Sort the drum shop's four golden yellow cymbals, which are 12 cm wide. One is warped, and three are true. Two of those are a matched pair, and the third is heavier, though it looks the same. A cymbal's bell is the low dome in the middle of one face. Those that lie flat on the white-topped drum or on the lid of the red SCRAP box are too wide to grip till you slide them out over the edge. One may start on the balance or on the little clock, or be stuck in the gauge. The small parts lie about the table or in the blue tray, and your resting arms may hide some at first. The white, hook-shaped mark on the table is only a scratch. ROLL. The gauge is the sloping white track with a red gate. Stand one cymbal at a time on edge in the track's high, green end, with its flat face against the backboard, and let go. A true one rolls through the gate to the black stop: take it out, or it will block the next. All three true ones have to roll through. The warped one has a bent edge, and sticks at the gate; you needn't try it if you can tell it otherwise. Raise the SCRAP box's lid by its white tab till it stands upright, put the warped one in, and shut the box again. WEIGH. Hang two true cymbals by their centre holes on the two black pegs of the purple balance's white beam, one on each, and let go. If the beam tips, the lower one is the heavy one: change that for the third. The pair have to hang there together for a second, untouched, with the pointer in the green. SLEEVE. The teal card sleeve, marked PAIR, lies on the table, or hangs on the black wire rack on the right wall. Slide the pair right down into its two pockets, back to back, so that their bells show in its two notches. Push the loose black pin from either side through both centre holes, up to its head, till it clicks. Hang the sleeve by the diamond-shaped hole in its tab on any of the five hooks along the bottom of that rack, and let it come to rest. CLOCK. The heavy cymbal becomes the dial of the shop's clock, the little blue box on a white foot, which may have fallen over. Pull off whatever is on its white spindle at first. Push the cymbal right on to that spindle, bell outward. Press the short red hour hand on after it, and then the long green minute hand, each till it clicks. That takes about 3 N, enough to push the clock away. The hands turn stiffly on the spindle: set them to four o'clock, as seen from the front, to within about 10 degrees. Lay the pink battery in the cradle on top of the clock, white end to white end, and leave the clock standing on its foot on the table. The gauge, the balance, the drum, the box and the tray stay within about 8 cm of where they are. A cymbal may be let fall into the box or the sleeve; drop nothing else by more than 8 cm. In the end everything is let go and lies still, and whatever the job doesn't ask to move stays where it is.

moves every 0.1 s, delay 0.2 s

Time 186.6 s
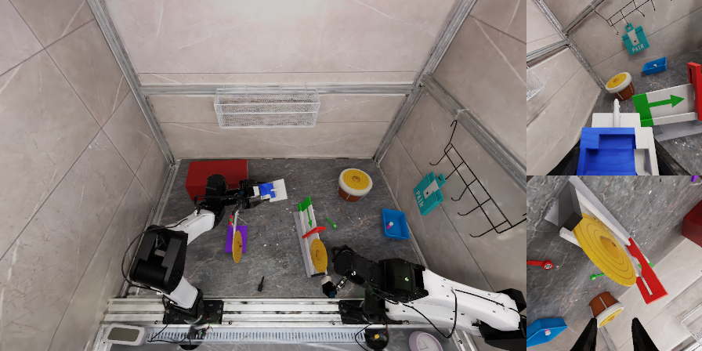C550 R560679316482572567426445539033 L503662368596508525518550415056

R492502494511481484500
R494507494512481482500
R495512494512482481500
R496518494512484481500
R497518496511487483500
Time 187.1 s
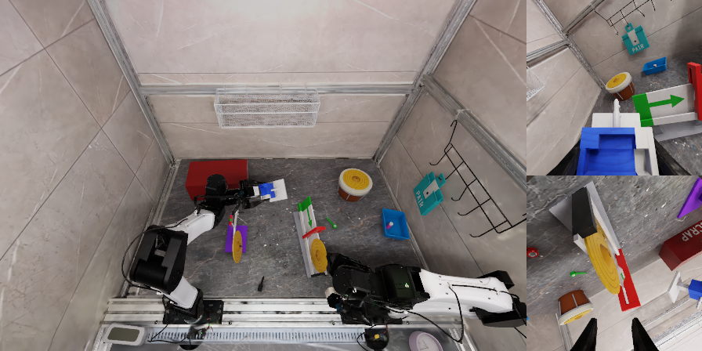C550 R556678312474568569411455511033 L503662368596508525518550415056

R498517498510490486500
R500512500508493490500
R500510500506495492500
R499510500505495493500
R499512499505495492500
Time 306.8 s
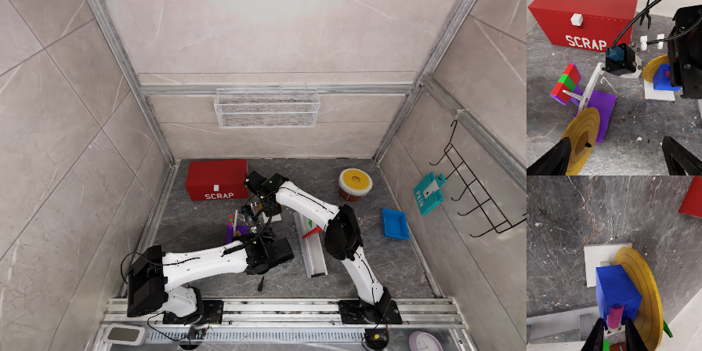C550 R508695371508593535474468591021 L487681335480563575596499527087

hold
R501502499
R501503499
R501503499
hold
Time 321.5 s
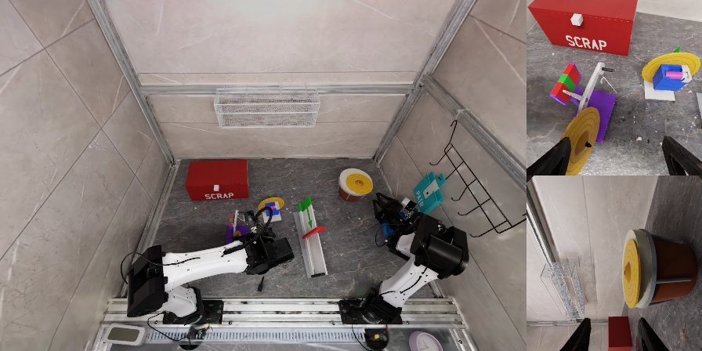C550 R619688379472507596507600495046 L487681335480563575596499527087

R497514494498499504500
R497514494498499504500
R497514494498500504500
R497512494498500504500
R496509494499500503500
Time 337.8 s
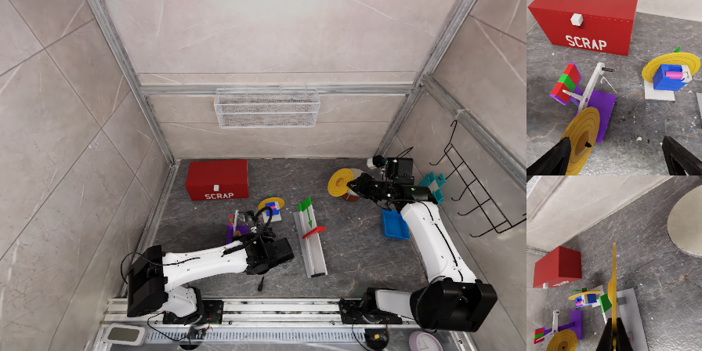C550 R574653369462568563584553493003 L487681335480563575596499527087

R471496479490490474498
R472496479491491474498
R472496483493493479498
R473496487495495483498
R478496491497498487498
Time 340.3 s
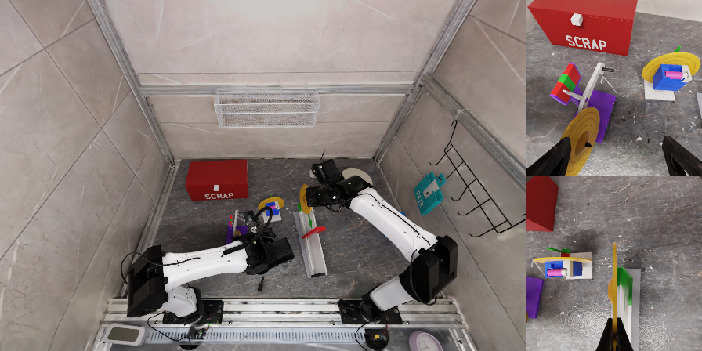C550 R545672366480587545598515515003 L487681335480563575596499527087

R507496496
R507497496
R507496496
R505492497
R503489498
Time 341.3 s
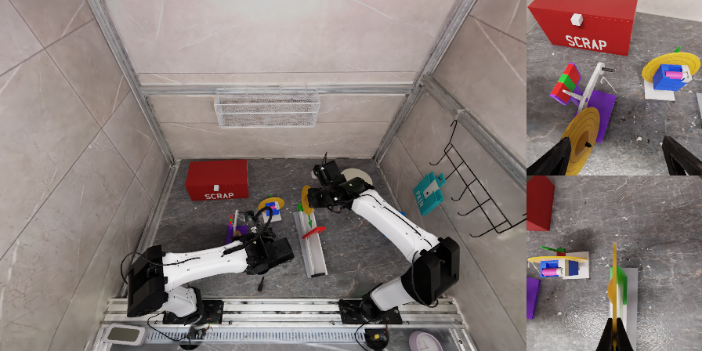C550 R546672366479586547598516514003 L487681335480563575596499527087

R501502499
R501502499
R501502499
hold
hold
hold
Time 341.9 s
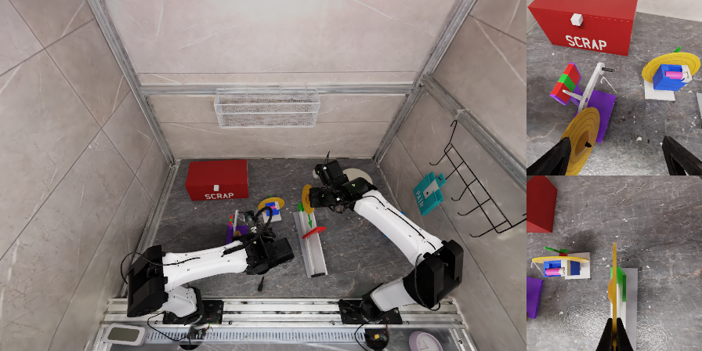C550 R547671365479586547598516514003 L487681335480563575596499527087

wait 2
R499501502
R499501502
R501503503
R502505503501500500498
R502509504
R501512504
R499513504
R497512505
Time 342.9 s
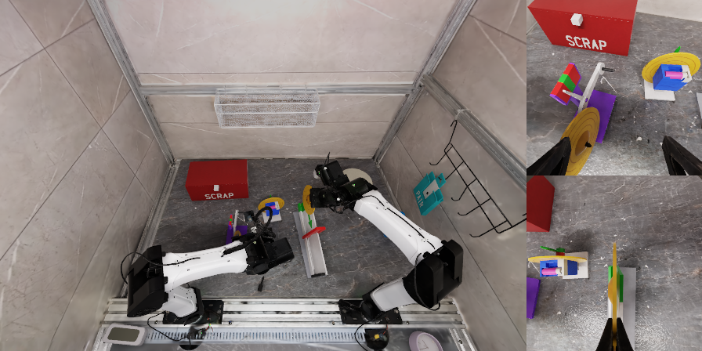C550 R548673365480587546598515514003 L487681335480563575596499527087

R495513504
R495514504
R494513502500500501498
R495512502
R496510502500500500498
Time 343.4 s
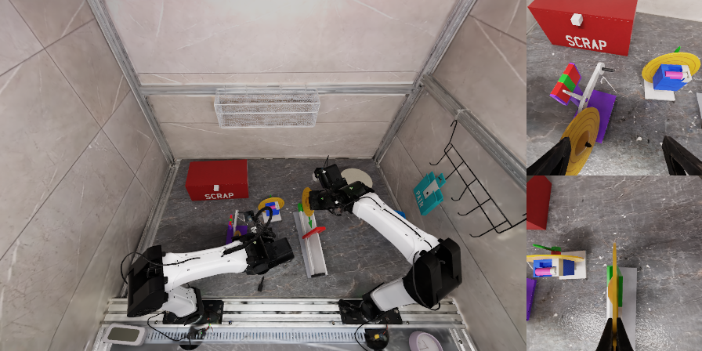C550 R547677366479586546598516514003 L487681335480563575596499527087

R497508501
R497507501
R497506501
R497506501500500500521
R497506501500500500521
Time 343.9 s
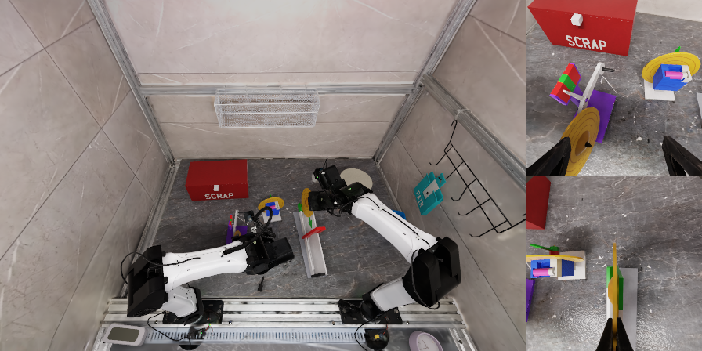C550 R547678366479586546598516514003 L487681335480563575596499527087

R498506500499500500515
R499506498
R500505497
R500503497
R501502498
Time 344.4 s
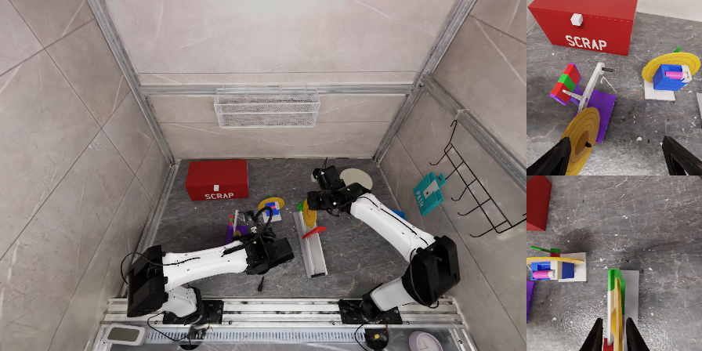C550 R546679367478586547598517515023 L487681335480563575596499527087

R501501498
R501501498
R501501498
R503501495498501499500
R504502492497501498500
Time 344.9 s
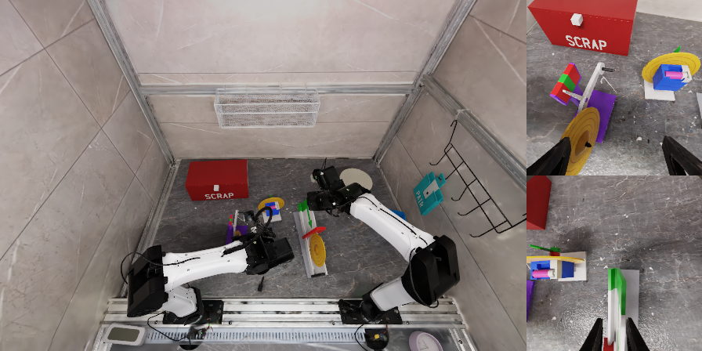C550 R546679367478586546598517515023 L487681335480563575596499527087

R506494489497500498500
R507486486
R506476489501500500500
R504465493505500502500
R501465498506500503500
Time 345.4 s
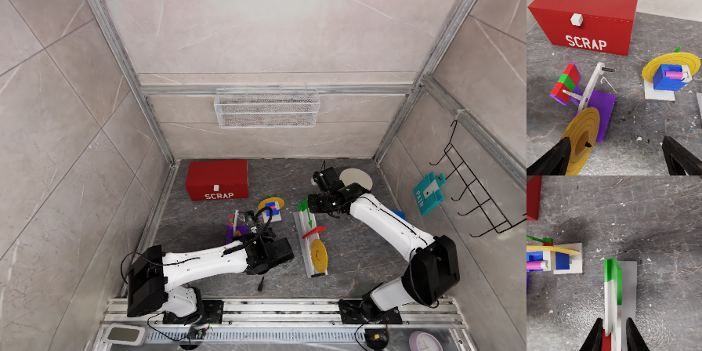C550 R548681363481589541598515514023 L487681335480563575596499527087

R500472500506500502500
R500481500504500501500
R500486500503500501500
R501485501504501501500
R500485502504501501500
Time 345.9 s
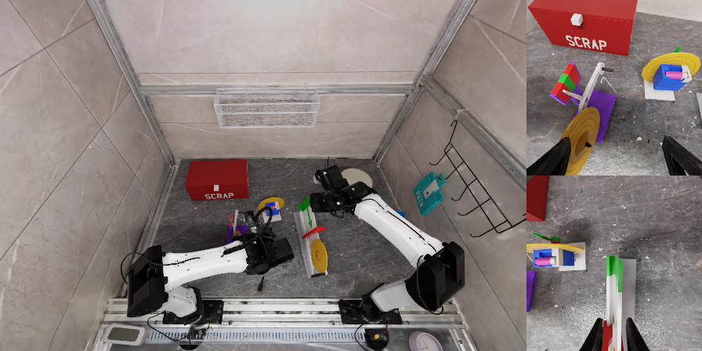C550 R548676362480588543598515514023 L487681335480563575596499527087

R500485502504501501500
R500488502503500501500
R501494502
R502500501
R502502501
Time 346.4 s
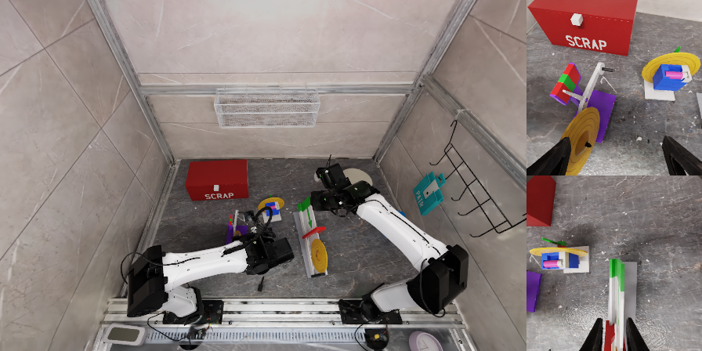C550 R548672362479586546598517515023 L487681335480563575596499527087

R502502501
R501502501
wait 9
R504501492499500498500
R508501485498501496500
R511499471498500497505
R513495459499500499505
R511494456
R510498455500501502500
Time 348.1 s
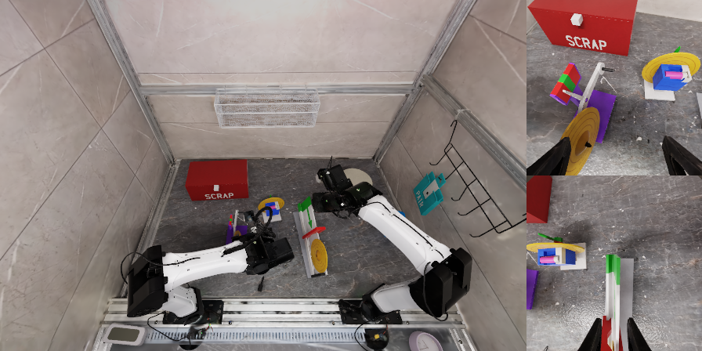C550 R550672358481587545598514515026 L487681335480563575596499527087

R510507455498502502500
R512513452497503502500
R510510463497503502500
R510512465497506502500
R510516464496508502500
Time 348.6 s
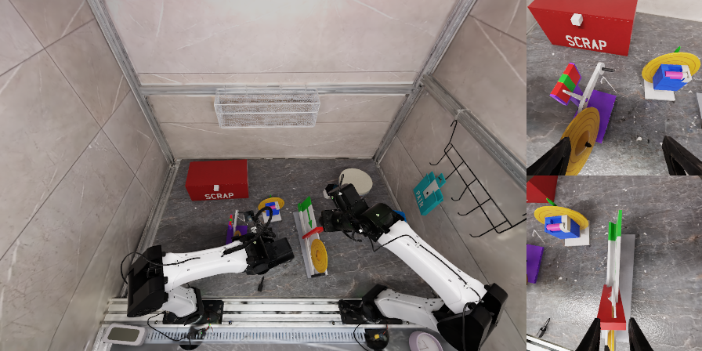C550 R554671339477586546597517518027 L487681335480563575596499527087

R512521458495509502500
R511516467496509501500
R508515472496507501500
R504517476496505500500
R503519476496504499500
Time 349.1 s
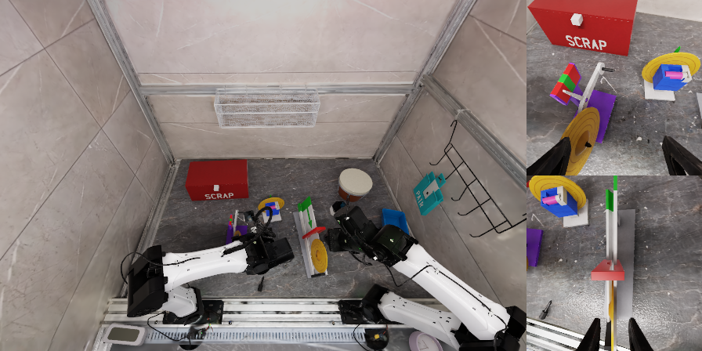C550 R555675326476586545597520513027 L487681335480563575596499527087

R503516479497504499500
R503513483498504499500
R504511487498504499500
R505509491498504499500
R505508493498503499500
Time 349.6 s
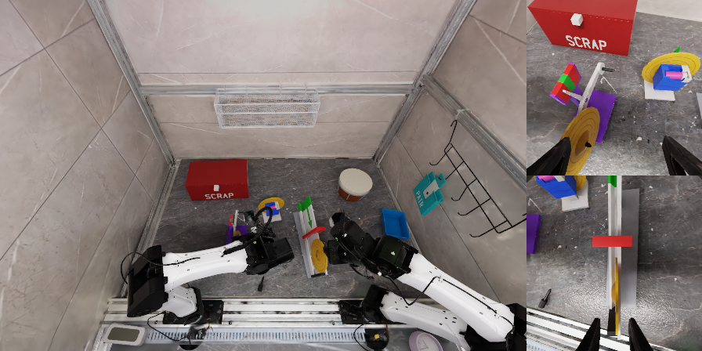C550 R554679318476588542597520514027 L487681335480563575596499527087

R504509492498501499500
R502510490498499498500
R501510489
R501509491499499498500
R504508494
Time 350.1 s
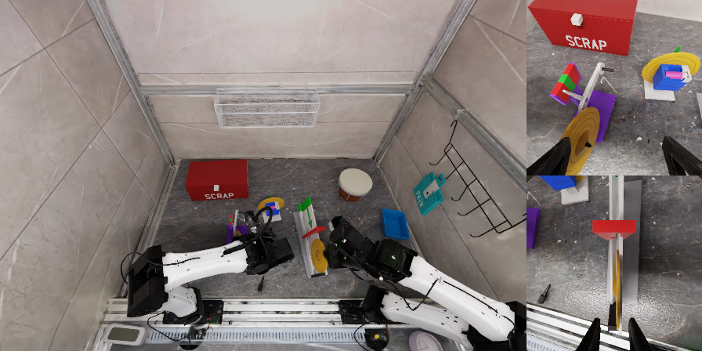C550 R553681316475588540597521516027 L487681335480563575596499527087

R505506497
R505505498
R505505498
R505505498
R504505498
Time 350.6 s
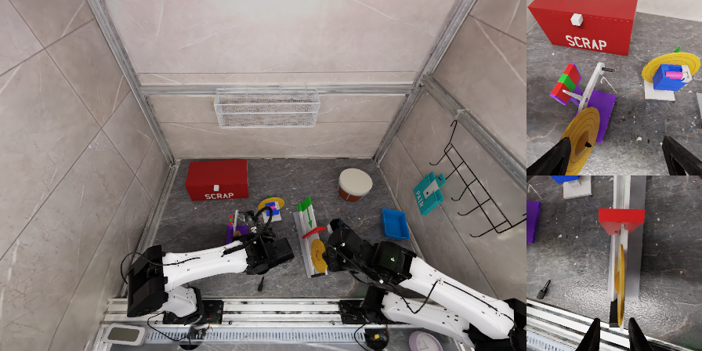C550 R553681315475588540597520517027 L487681335480563575596499527087

R503503499
R501501499
R501500500
hold
hold
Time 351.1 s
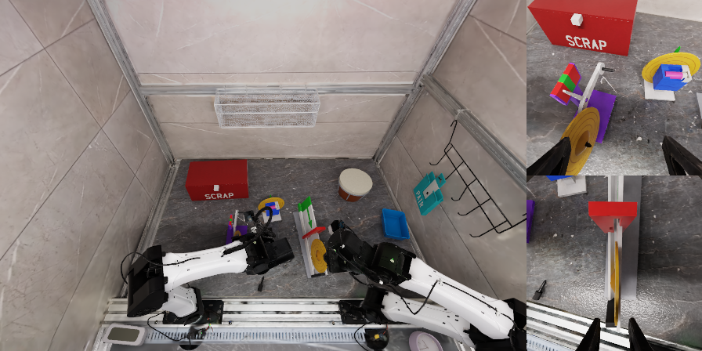C550 R554683314477589540597519515027 L487681335480563575596499527087

hold
R499500501
R498501502500500501500
R498503504
R497506505501501502500
R495507506
R493507507
R492506508501499503500
R492506508501499503500
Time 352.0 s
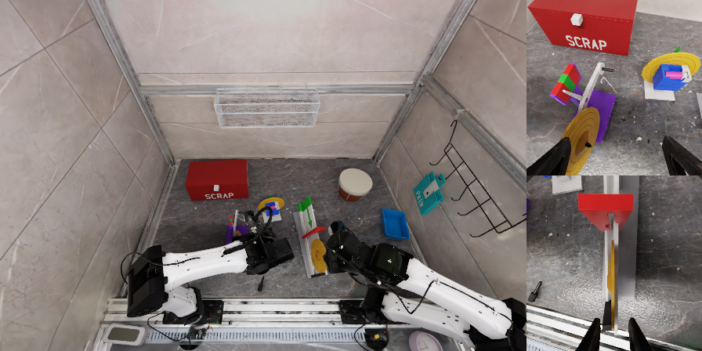C550 R555686315478589540597518514027 L487681335480563575596499527087

R492507507
R491508506500498502500
R492507504
R493506503
R494503502500498502500
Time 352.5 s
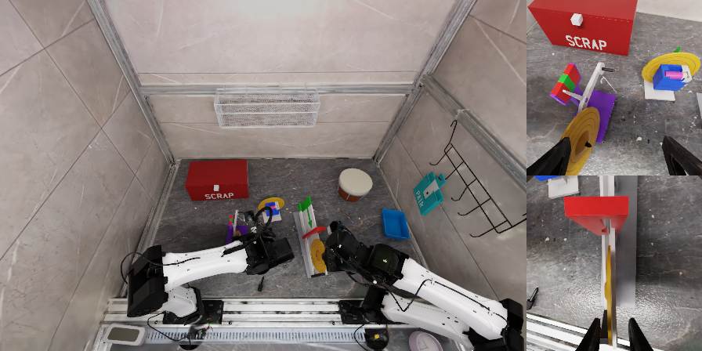C550 R555688317478589541597519512027 L487681335480563575596499527087

R494501502500498502500
R494499501500498502500
R494499501500498502500
R495499501500498502500
R495499501500498502500
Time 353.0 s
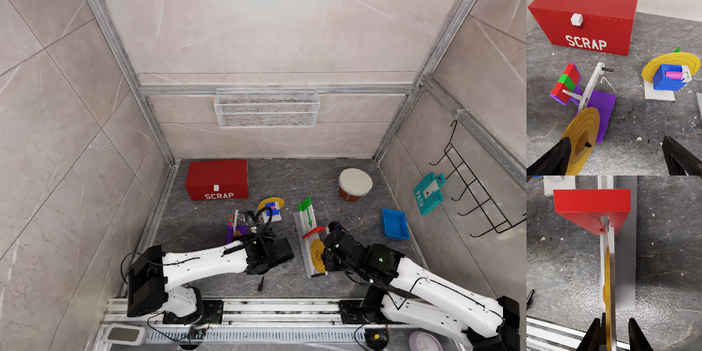C550 R554690317479589541598518512027 L487681335480563575596499527087

R495500500499498502473
R496500500499498501473
R498500500499499501490
hold
hold
hold
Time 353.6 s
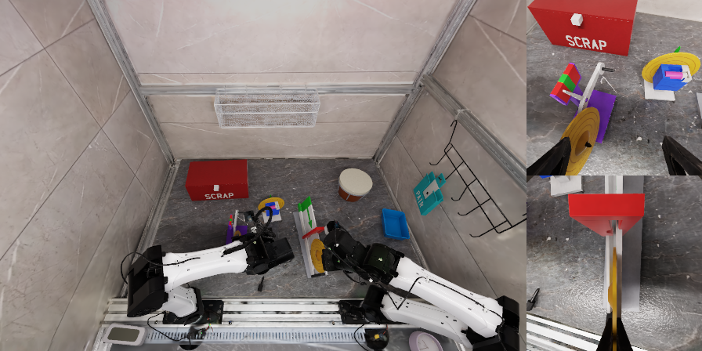C550 R553690318476588540597520514003 L487681335480563575596499527087

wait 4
R501500499
R503500498499500498498
R503497496
R504495495
R506489493498500497498
R508484492498501497498
R508475489498501496498
R508470486498501496498
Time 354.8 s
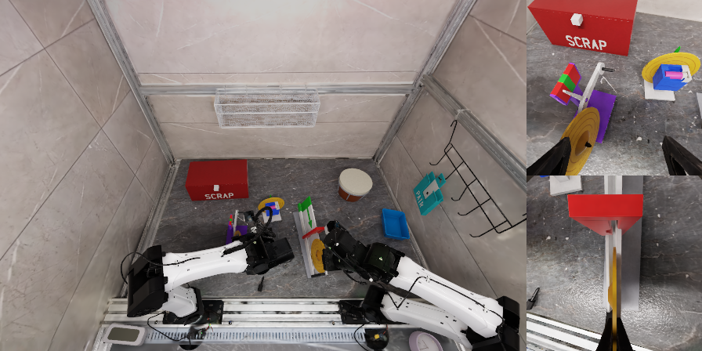C550 R553688317477589539597519514003 L487681335480563575596499527087

R510464485497500496498
R513462484497500496498
R512458489499501499498
R509455492501501502498
R505463497502502503498
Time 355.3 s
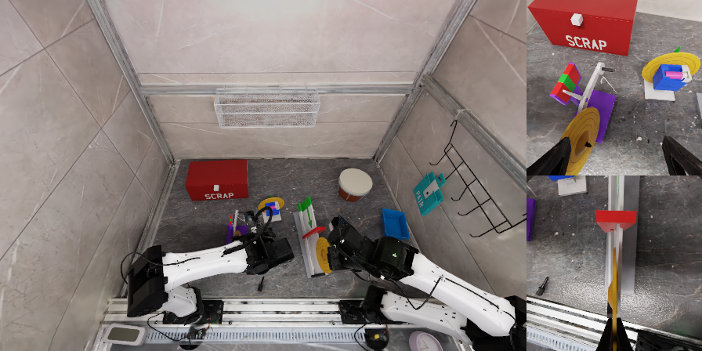C550 R555675313479591537597516515003 L487681335480563575596499527087

R502472499502502503498
R501484500502502502498
R500489500502502502498
R499492501502502502498
R498491502502502503498
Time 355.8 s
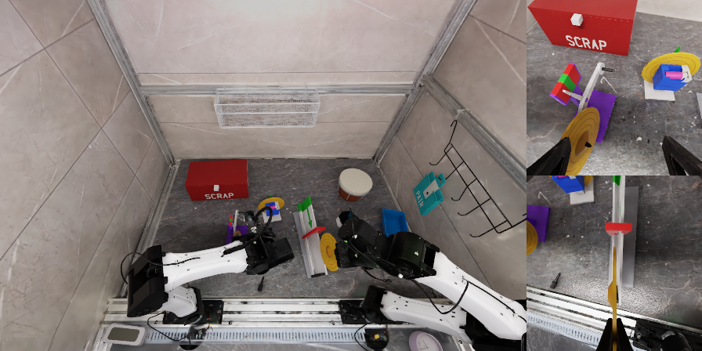C550 R557666312477590538597518515003 L487681335480563575596499527087

R498491502503502503498
R498490502503502503498
R498492502502501503498
R499494503
R501497503
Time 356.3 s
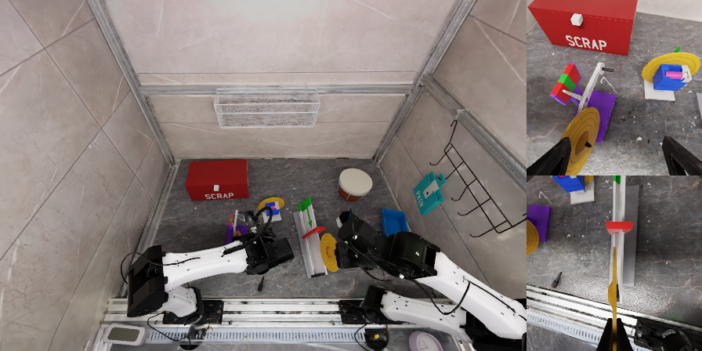C550 R556665312476589538597520515003 L487681335480563575596499527087

R500499502
R500499502
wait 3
R495499500501497500498 L493497499498501503500
R491498499500494500498 L485493498497502506500
R484497497500488499498 L476482498497502505500
R479496496501482497498 L469472499498502503500
R478497495500481497498 L469471499
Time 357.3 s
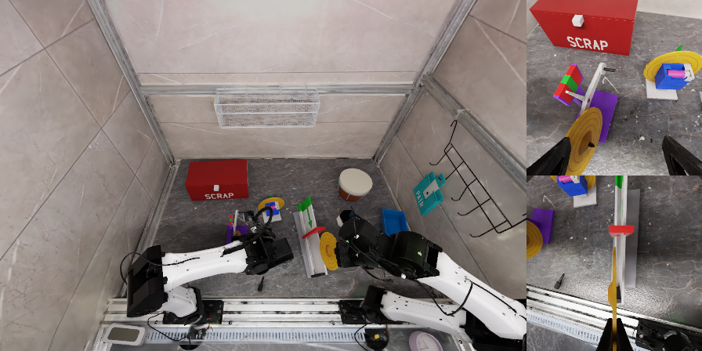C550 R555663312475589539597520517003 L485679335479563575597503525087

R475497494500477496498 L475473499500500498500
R472496494500473495498 L481477500501499496500
R469495494501469495498 L488487499500499496495
R468496495500468496498 L492496497499500496495
R470498497500467496498 L497499490498507499489
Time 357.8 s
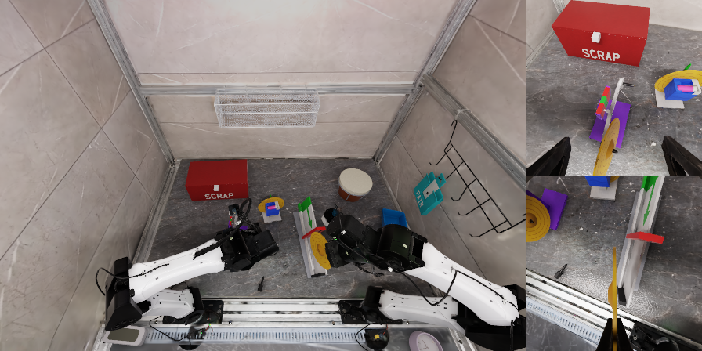C550 R546662313474590534591511540003 L475669335480562576596499527085

R470498498500466497498 L498499484497514501492
R471499500500465499498 L505491481498521502488
R471499501500465500498 L513483481499526501492
R472500503500465502498 L519480483500529501488
R471500503500464504498 L523480485500530501492
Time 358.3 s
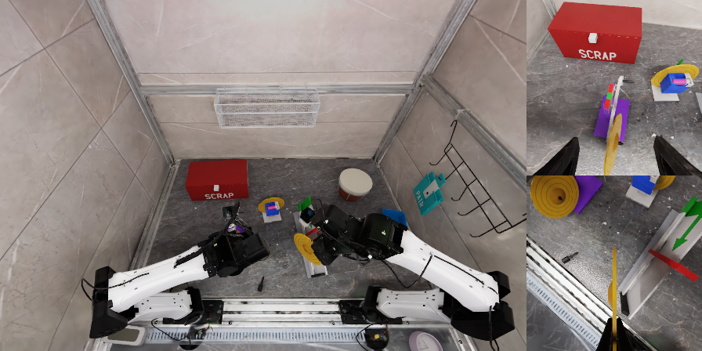C550 R537662315469592525572505569003 L474666330492563578599498512067

R472500504500464507498 L525480486500531500488
R472500505500464509498 L528480486500531500492
R472500505500464512498 L529479487500532498488
R472500506500465515498 L531478487501533497492
R473500506500465518498 L531477488501533495488
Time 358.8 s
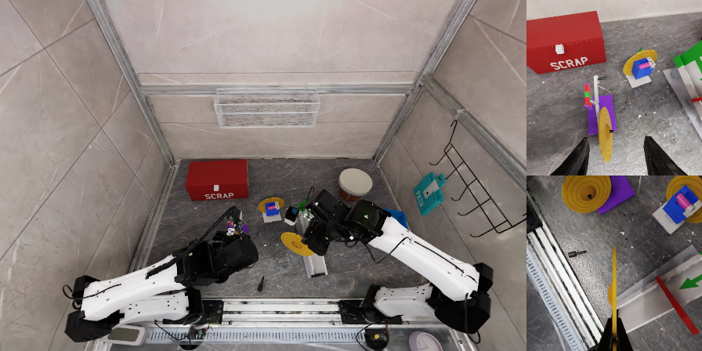C550 R530663320461591515547506588003 L479661325515563576598500481050

R474500506500466520498 L531477489502533494492
R476501505500467522498 L530479490502533493488
R478502504499468523498 L531479489502534492492
R481504503499470525498 L531481489503535491490
R483505502498472527498 L531484489504536491494
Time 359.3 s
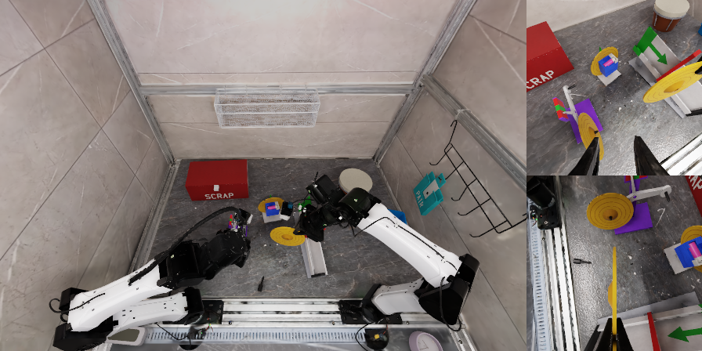C550 R524664329443582501513507599003 L486657321543564563584498445029

R487508500497476526498 L530487491505537490500
R489508501496479526498 L530489492505537490500
R492508498494484521498 L529491494506538489500
R495507496493489516498 L529491496507539488500
R494503490493491512498 L527497500508539486500
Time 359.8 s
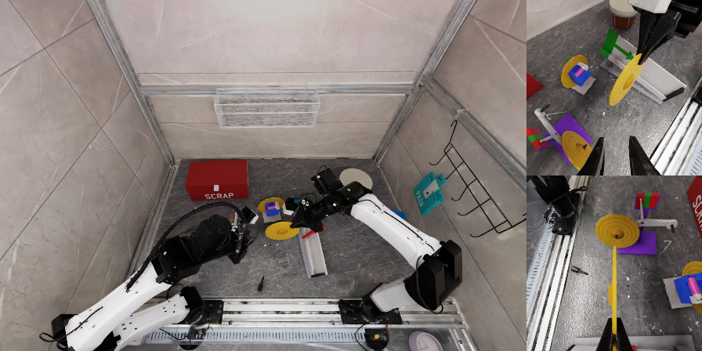C550 R523669337428568489491507599003 L491656321564562545561493421023

R494500486493493510498 L526501503509540486500
R494499485493494509498 L521504505508534486500
R495499485493495508498 L517500505508528487500
R496499485493495507498 L513498504507521488500
R496499485493495506498 L510494504508517489500
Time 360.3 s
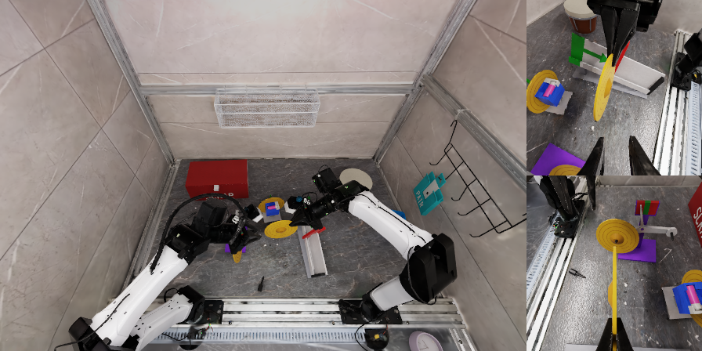C550 R523670338425565487488506599003 L495665326579558520533488406023

R496498487493496506498 L509495504506514490500
R497497489494497505498 L507496503505511492500
R498498492495498503498 L506496503504508493500
R499498495496499502498 L505496503503506493500
R499499497 L504497504502505494500
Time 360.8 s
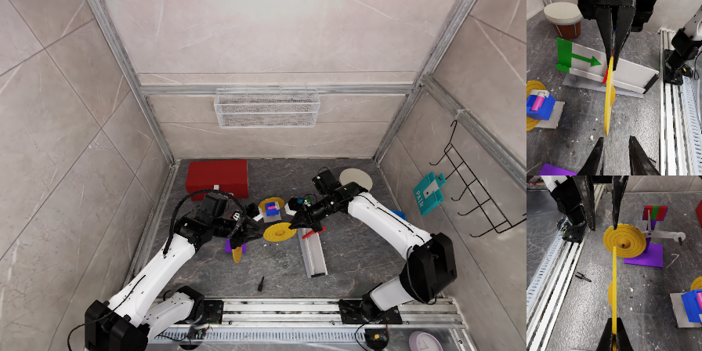C550 R522670335423561482484509598003 L496667328583554512523488403023

L504498505501504495500
L504497504502504495500
L504495502502504494500
L504492501503503494500
L505492500503504494500
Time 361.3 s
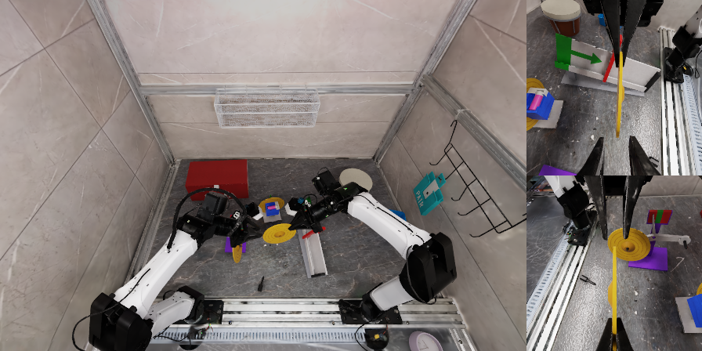C550 R522670334422559479483512598003 L496669330583555511522486403023

L505492500503504494500
L505492500503504494500
L505492500503504494500
L504493500503503495500
L503495500502502497500
L502497500
